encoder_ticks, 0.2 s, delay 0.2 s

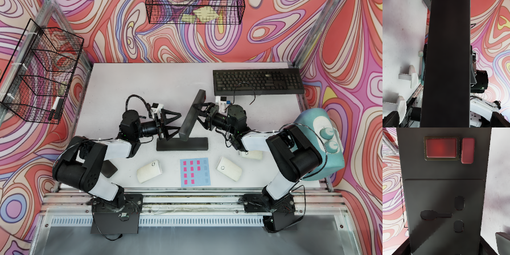R joints 30 97 36 52 -29 90, 341 -15 167, 51 85 -13, -12 -8 -99, 56. L joints -20 89 26 56 56 -90, 282 57 174, 27 -96 -7, 13 -3 99, 88. Camera -142 -2 945, 46 1 -89, 0 -100 -1
2393,3148,2452,2643,1717,3067,56,1818,3062,2342,2681,2681,1024,88

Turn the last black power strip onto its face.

2394,3158,2455,2730,1732,3075,15,1819,3061,2351,2749,2660,1023,88
